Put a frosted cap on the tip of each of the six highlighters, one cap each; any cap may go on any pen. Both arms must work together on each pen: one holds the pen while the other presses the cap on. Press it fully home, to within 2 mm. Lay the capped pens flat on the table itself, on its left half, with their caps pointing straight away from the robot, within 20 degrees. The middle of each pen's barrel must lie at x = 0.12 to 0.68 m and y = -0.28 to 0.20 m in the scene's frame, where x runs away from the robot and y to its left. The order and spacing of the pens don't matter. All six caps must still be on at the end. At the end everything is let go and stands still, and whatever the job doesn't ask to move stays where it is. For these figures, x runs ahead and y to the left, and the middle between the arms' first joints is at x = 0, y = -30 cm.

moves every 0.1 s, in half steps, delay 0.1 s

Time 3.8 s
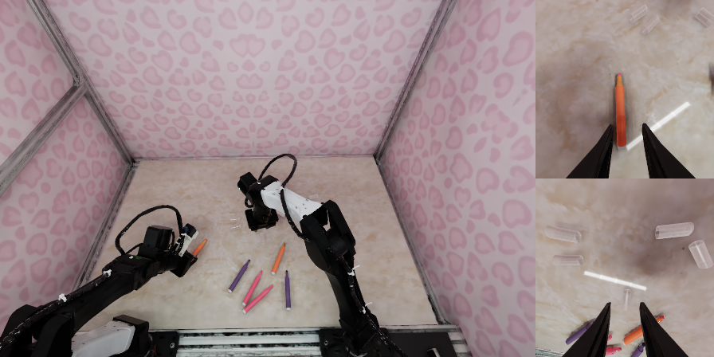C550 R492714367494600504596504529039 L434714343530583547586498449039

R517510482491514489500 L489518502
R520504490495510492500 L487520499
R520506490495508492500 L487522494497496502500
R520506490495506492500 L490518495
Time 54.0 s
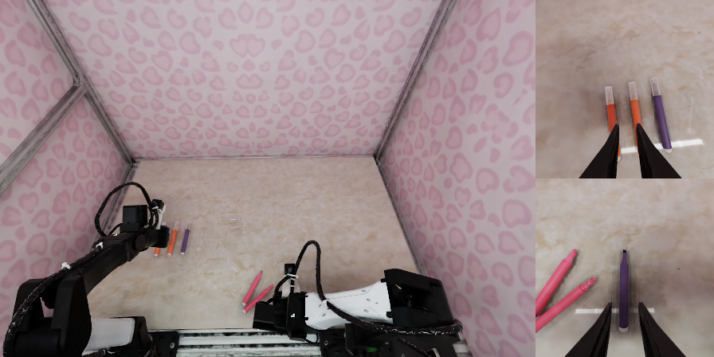C550 R516716312500582558600499503036 L411707364504583556599506485025

L639528497444592542500
L636524500447596539500
L636512507454602532500
L640506506456608524500
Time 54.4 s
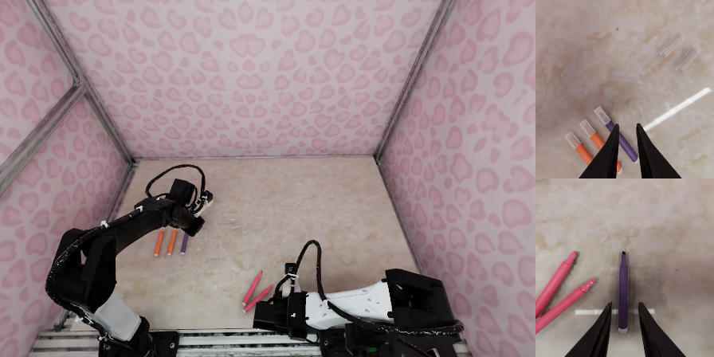C550 R516716313500581558600498502036 L439709371511594532577512437025

L634520501459596517500
L629536492462584511500
L593548478469556508500
L561550472476532506500
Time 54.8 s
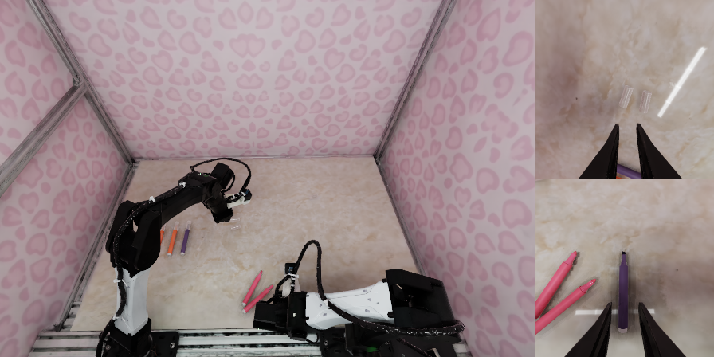C550 R516716313500581558600499502036 L464712379514598514540507408025

L524528470482514505500
L507510478488506503500
L499500484491504501500
L498498487493504500500
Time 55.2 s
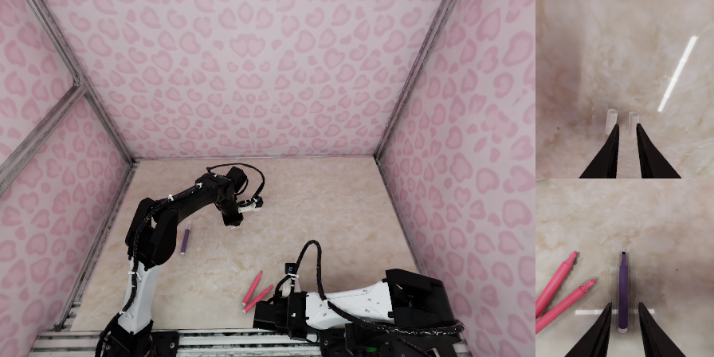C550 R516715313500581558600499502036 L470718377513599507531503405025

L497498485493502500500
L497498485493502500500
L498498487494502502500
L499498491
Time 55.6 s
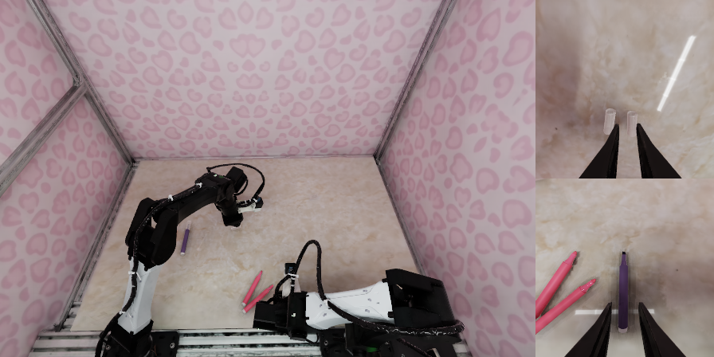C550 R516715313500581558600498503036 L470717376513599505530501405025

L499498496
hold
hold
hold
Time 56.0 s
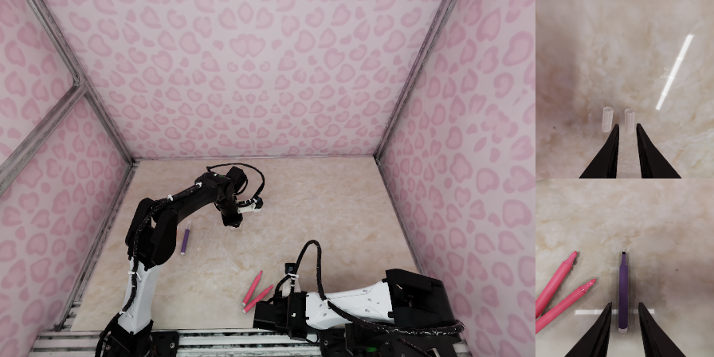C550 R516715313500581558600498503036 L470717376513599504530500404025

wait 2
R496514501 L499516498
R491526501499502498500 L498528494
R493534500 L498536494
R497538499 L497540492
R499534498 L499536498
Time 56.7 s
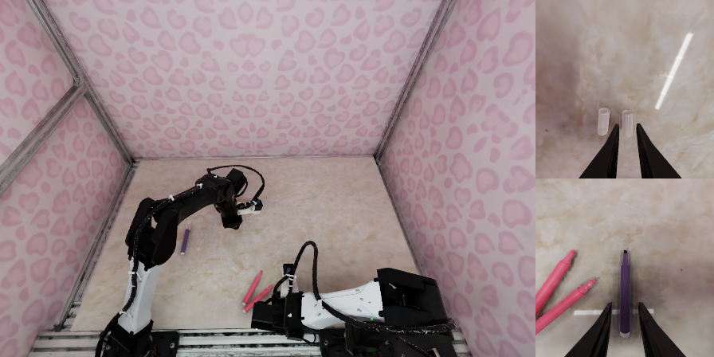C550 R515718313501582558600497502036 L469719375512599503530499404025

R505536497 L500534500
R512536492493502497500 L497534495498498501500
R517536486490502495500 L492534491495498503500
R515528486490502495500 L490534488493498504500
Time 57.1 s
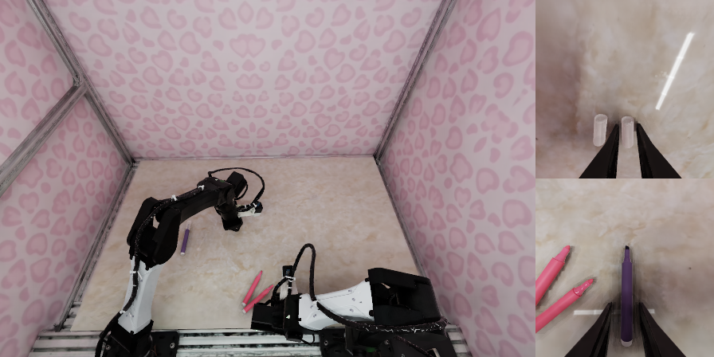C550 R515721312501582557600498502036 L469723375512599503530499404025

R514524488494500494500 L488534486493498504500
R513520491495500496500 L490534485493498504500
R513520491495500496500 L490534485493498504500
R513520491495500496500 L490534485493498504500
R513520491495502496500 L490534485493498504500
R513520491495502496500 L490534485493498504500
R513520491495500496500 L490534485493498504500
R513520491495500496500 L490534485493500504500
R513520491495500496500 L490534485493500504500
R513520491495502496483 L490534485493498504494
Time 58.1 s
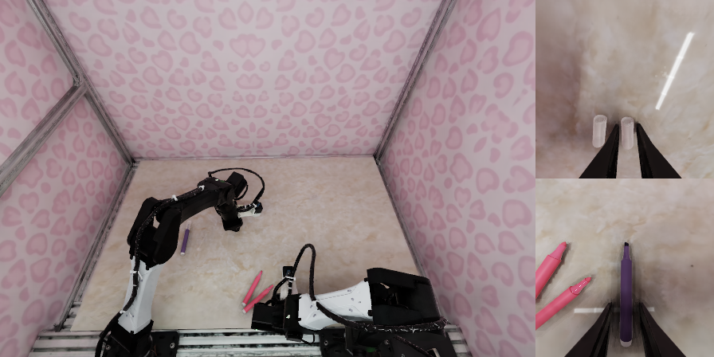C550 R515722312501583556600498502036 L469723375512599503530499404025

R513520491495502496483 L490532485493498504494
R516520492496502493471 L494528487495498503478
R520518494497500492480 L494524487495498503481
R514508500503502493487 L497514492497500502487
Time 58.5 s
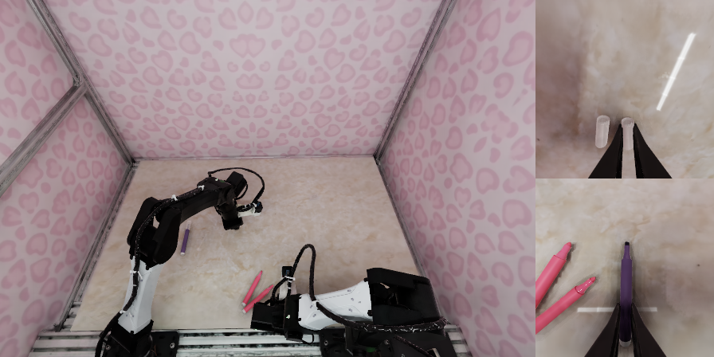C550 R513722312499583555600500502014 L469723375512599504530500405014

R509500506507502496487 L499506496500500500487
R508460509507500496487 L499470496500498500487
R508422512504500495490 L499434496
R478398550496476501490 L490408499507466496490
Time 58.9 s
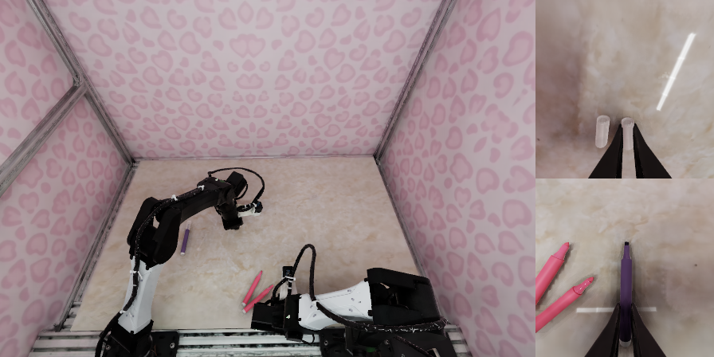C550 R515721312500583555600498502014 L469722375512599503530500405014

R444388587486454507490 L482394505516434492490
R424420621478426510490 L469410504522402483490
R401448627476400511490 L462430511528380477490
R376464629480382520490 L461454521532370469490
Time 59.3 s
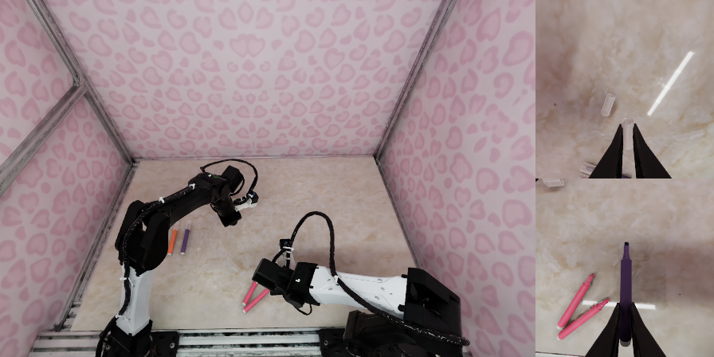C550 R511708327491588547599503512014 L467712374513599510555501416014

R357464629486372533490 L462464537535364463490
R351454631496372545490 L462462548539362453490
R353446629507378555490 L464454555542362444490
R376448600512398552490 L465446556544364436490
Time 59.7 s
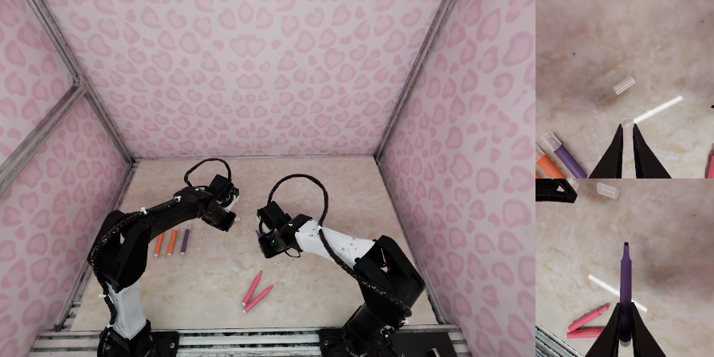C550 R496707350465591522582518554014 L461711372514595527593497462014

R398452571515416548490 L463442557546368427490
R431460530513442535490 L464440559546372420490
R453466509508462523490 L463438557544374414490
R470474498505478516490 L463436557544380407490
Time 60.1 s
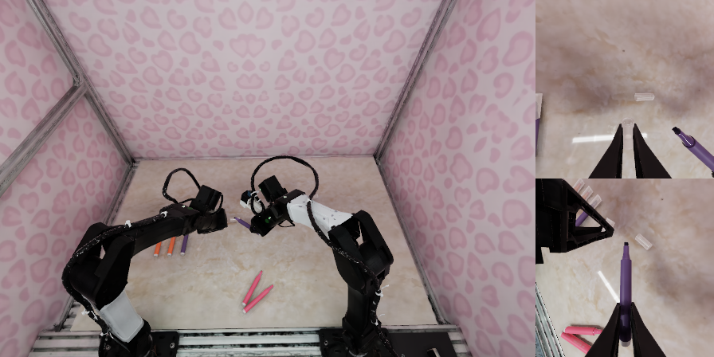C550 R485704363444583508555529578014 L455710374517586548594471519014

R475476502505486511490 L462432556544384399490
R479480504505490511490 L479432545541400399490
R480482506504492509490 L497428535541414399490
R484484508505494508490 L524428522536446424490
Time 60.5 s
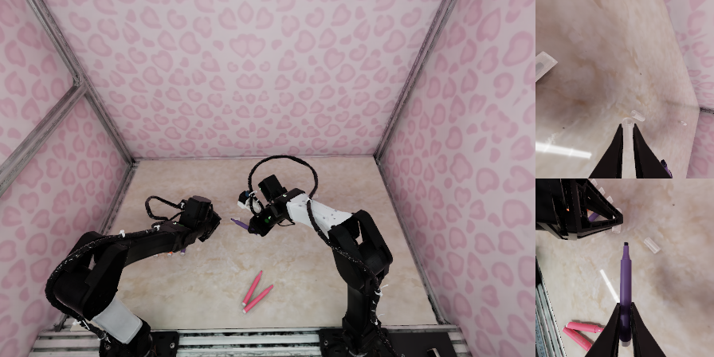C550 R483703362441581505549531582014 L450710376519573566555437555014

R487488506504496507490 L542432513530470447490
R492494505 L538434514525486469490
R496496505 L518444512521488481490
R496498505 L495452515518488488490
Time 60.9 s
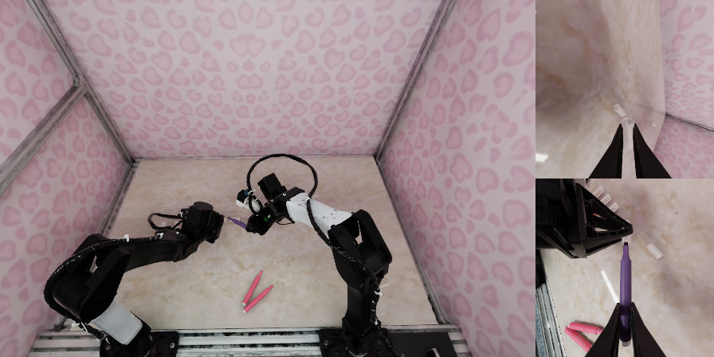C550 R482701362439579504546531583014 L457707376525564573531424556014

R498498504 L492456513518488491490
L490456514516490492490
L490458511517490494490
L490466511514492496490
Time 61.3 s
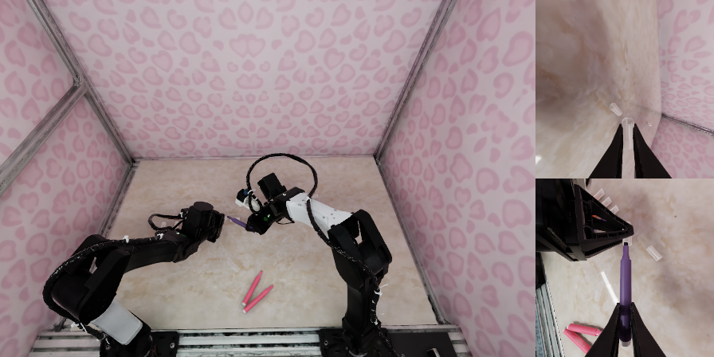C550 R481701363438578505545531584014 L457705377525562575528422555014

R503504498 L497474509511494495490
R505506497 L501482509507498496490
R505506497 L502492503
R503504498
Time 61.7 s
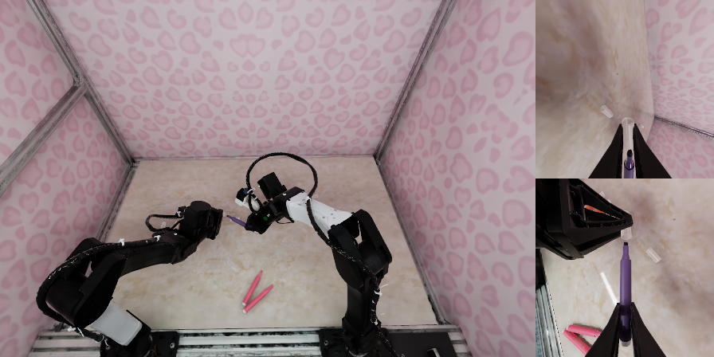C550 R481701363438578505545530584014 L456701378524556579524418551014

R502504496 L499508496
R502504496 L499508496
R503504498 L499508496
R503504498 L499508496
R503504498 L499508496
R502504499 L501508494
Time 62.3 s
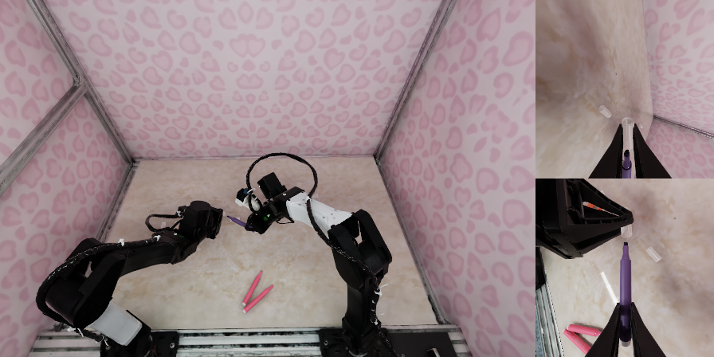C550 R481701363438578505545531584014 L456700378524556579524417551014

L501508494
L501506497
L499504498
hold
hold
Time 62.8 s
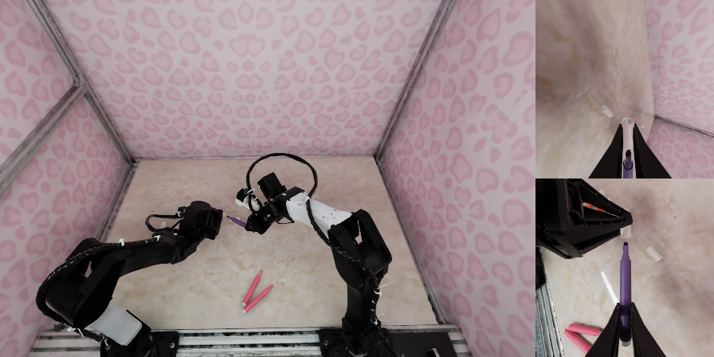C550 R481701363438578505545531584014 L456701378524557579525418552014

hold
hold
R502502499499502498506 L504500499500500500506
L506498498
L509498496500502500500
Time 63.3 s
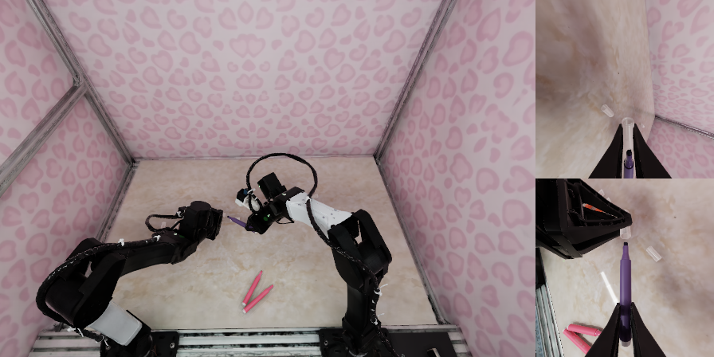C550 R481701363438579505546531583014 L456701378524557578525418552014

L512498497502502499500
L517496494502504499500
L522496490502506499500
L527496490
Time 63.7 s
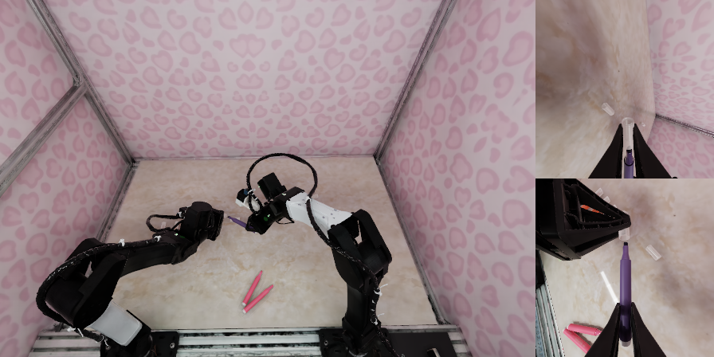C550 R482701363439579505546531583014 L457701377525558578526419552014

R497498502 L530496488
R499498506 L535496484
R499498506 L529496486
R485490514508500505500 L530496488501500497500
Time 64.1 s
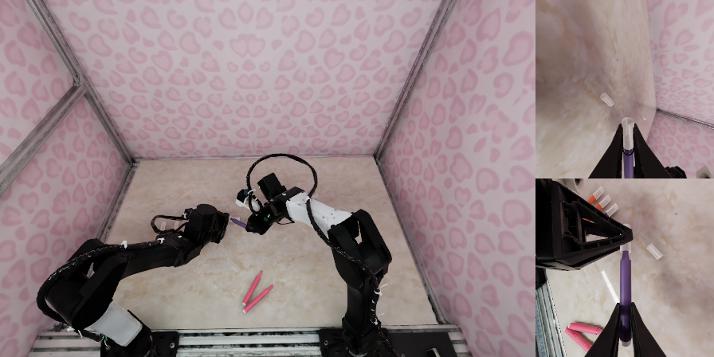C550 R481701362439579504546532583014 L463701374529558576528418551014

R472482523511498510500 L535494487501502497500
R460474533516498513500 L551494479498510494500
R447464544521498517500 L568492472498518489500
R440454551526498521500 L579488470497522485500
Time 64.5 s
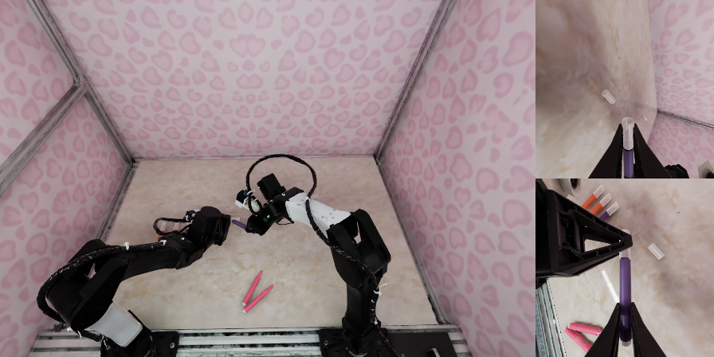C550 R481702362439579503545532583014 L463702373526558577528419552014

R434442560528498525500 L591482467498528482500
R437440558528498525500 L592482469499530479500
R442440557530500524500 L593480470499530479500
R443440556530500524500 L597480470499532477500
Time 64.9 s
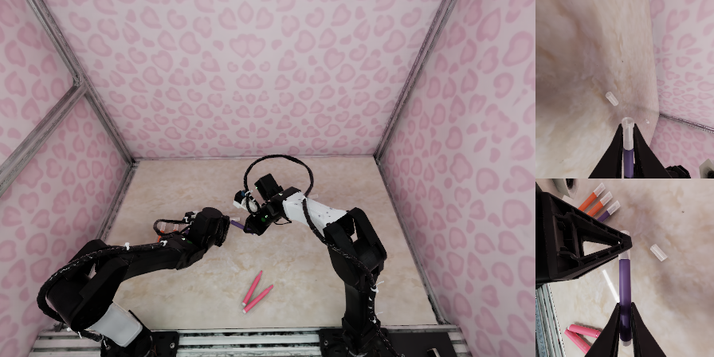C550 R480703362439579502545533583014 L462703372522559577528420553014

R445438558530500524500 L597480470499532477500
R446438557530500524500 L597480470499534477500
R445438558531500525500 L597480470499534477500
R445440558531500525500 L597480470499534477500
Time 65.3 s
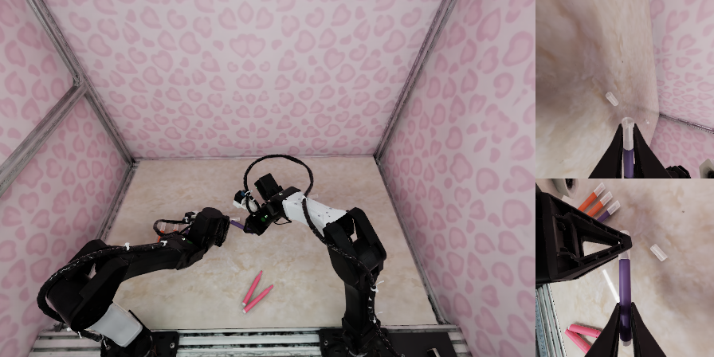C550 R479703362439579501545533583014 L462703372522559578528420553014

R446440557531500525500 L597480470499534477500
R446440557531500525500 L597480470497534478500
R445440558531500525500 L597480470499534477500
R462452544525502520500 L576482481500526481500
R480464532518502512500 L552484492503518486500
R495474522513504508500 L534484501502512489500
R509482511509504503500 L518484510505506492500
R510484508508504502500 L515486512505506492514
R509484503506502501500 L510484512505504492510
R510482501506502501500 L502480511506502494513
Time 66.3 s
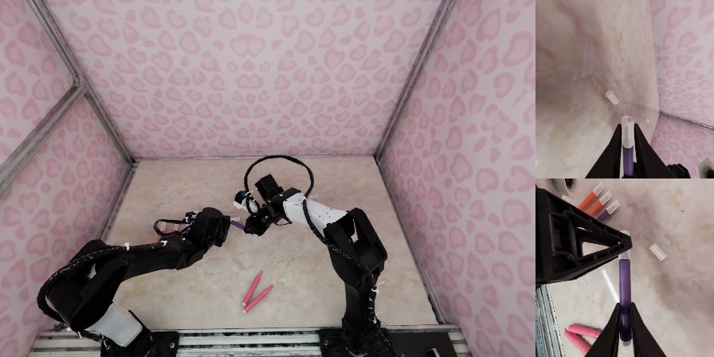C550 R480704362440580502546532583014 L463703372524559577529420553022

R511480498 L491476508507500496506
R521478491505500504500 L472468501507500496500
R526472488506500506500 L457462492505500497500
R526472481506508501500 L424462483500500507500
